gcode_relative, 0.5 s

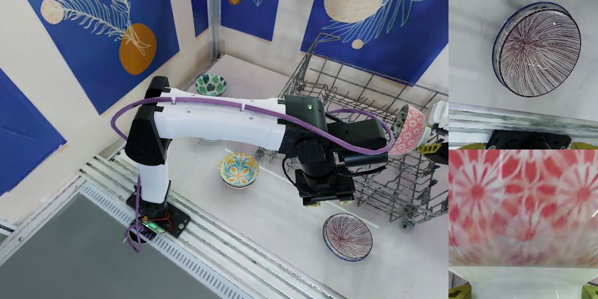R 391 -207 285, 31 57 -76, 89 11 44, 45. L 178 -85 215, 15 -41 -90, 42 -80 44, 38. Camera -119 -10 707, 48 31 -82, 54 -84 -1

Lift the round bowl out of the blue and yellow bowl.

T1 G91 G1 X36.1 Y-45.7 Z-13.8 A-9.8 B-1.0 C-0.9 S0.0
T2 G91 G1 X0.9 Y-20.1 Z-3.4 A4.7 B1.4 C0.9 S37.7
